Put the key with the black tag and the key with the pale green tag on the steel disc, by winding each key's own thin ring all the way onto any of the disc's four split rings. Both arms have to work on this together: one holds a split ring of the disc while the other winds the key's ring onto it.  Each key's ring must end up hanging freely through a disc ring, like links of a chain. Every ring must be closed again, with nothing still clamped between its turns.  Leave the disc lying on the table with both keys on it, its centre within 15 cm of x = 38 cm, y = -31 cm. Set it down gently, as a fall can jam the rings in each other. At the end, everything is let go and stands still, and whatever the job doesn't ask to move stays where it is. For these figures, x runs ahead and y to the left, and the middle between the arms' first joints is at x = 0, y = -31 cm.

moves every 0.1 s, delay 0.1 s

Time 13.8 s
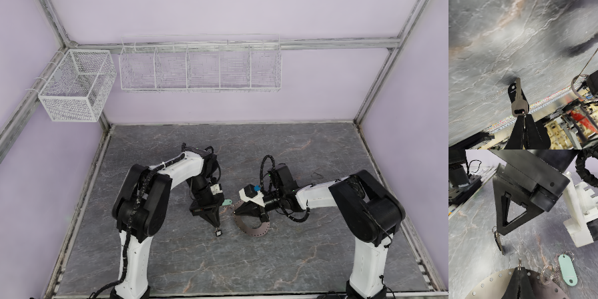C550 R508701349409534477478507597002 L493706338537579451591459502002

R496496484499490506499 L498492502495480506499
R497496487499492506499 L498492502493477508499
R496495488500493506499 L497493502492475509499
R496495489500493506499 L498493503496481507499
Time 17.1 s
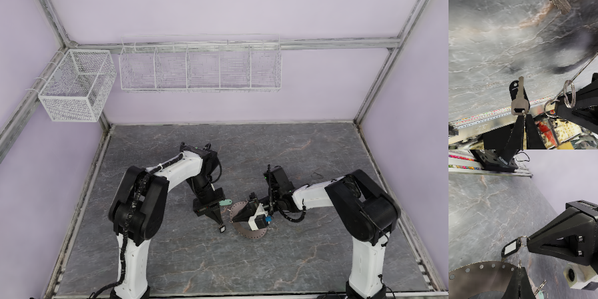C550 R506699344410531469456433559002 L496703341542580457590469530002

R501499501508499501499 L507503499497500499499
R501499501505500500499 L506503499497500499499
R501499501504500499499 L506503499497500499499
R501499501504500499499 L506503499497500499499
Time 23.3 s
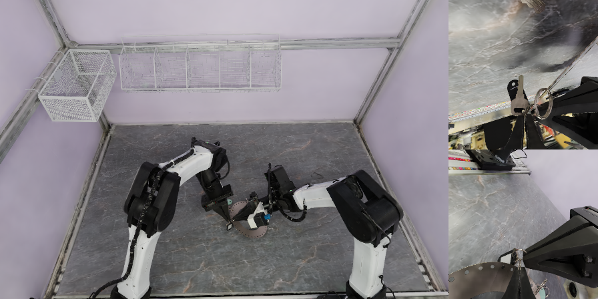C550 R507699345410533470456443570002 L502702343541576449591471531001

R500501498493502498499 L499499505
R500501497496501499499 L500499504
R500501497 L500500504
R500502497 L500500504
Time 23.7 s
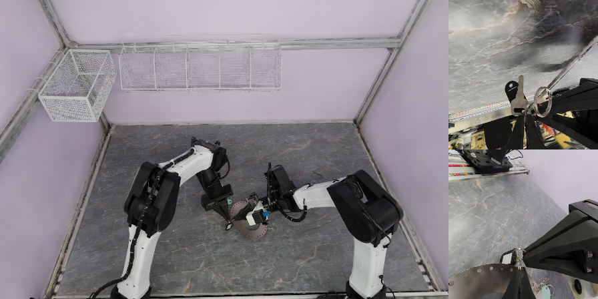C550 R507699345410532471457447573002 L502702343541576449591471531001

R500502497 L500500504
R500502497 L500500504
R500502497 L501500503
R500501497 L501500503
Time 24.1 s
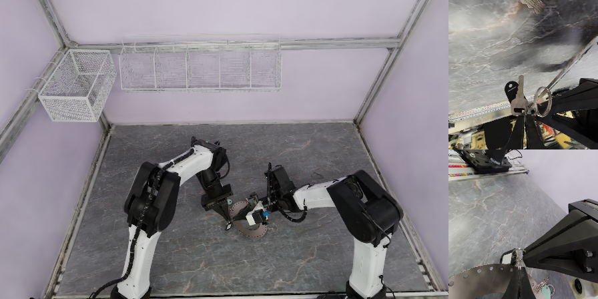C550 R507699345410532471457447573002 L502702343541576449591471530001

R500501497 L501500502
R500502497 L501499502
R500502497 L501499502
R500501498 L501499502
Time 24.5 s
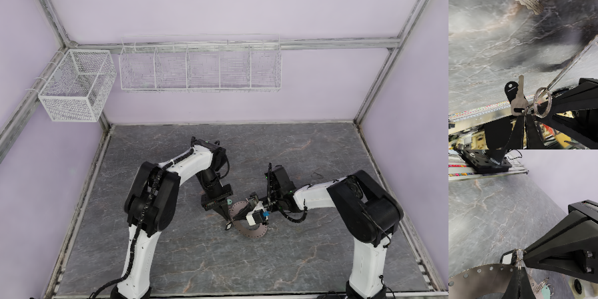C550 R507699345410532471458447573002 L502702343542575449590470531001

R500502497 L501500502
R500502498 L501500502
R500502498
R500501498
R500501498
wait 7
R500501499497500499499
R500501499495501498499 L500501501
R500501499492502497499 L499500502
R500501499490503497499 L499499503
R500500499490503497499 L498498504
R500500500490503497499 L498497504
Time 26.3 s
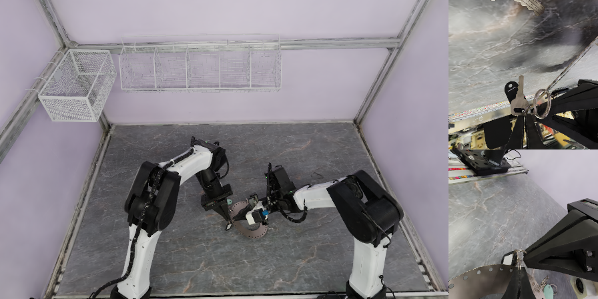C550 R507699345410532471458453578002 L502702344543575449590470531001

R500500500492502497499 L499497503
R499500500494501498499 L500498502
R499500500496501499499 L500498502
R499500500497501499499 L500498502
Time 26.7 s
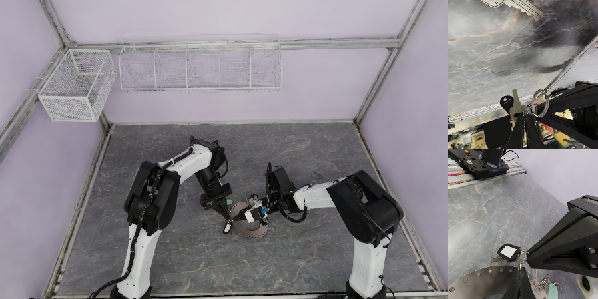C550 R507699345410532471458457580002 L502702344543575449590470531001

L500498502
L500499501
hold
hold
